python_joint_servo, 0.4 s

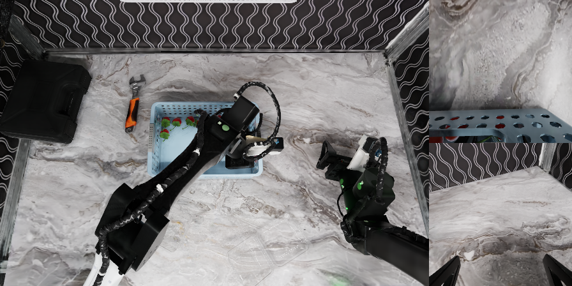R joints -2 96 23 49 5 11, 397 -332 72, 91 -12 -41, -19 -97 -14, 95. L joints -39 142 119 -49 21 49, 392 -82 25, -1 -45 -89, -100 2 0, 43. Camera 179 29 772, 32 -2 -95, -1 -100 2
right.servo_j([-0.037, 1.670, 0.403, 0.851, 0.090, 0.196])
right.gripper.move(0.095)
left.servo_j([-0.676, 2.478, 2.079, -0.863, 0.370, 0.860])
left.gripper.move(0.043)

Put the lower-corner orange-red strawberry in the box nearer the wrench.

left.servo_j([-0.677, 2.481, 2.060, -0.846, 0.354, 0.847])
left.gripper.move(0.029)
